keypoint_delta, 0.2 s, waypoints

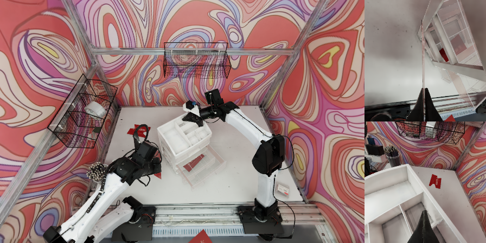R 12 610 513, -90 44 3, -3 -13 99, 0. L -127 707 302, 21 88 42, 96 -28 10, 1. Camera 879, 0 77 63, 100 0 0

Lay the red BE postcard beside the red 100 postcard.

R502522501507513496507516497 L490519530485487531496488526
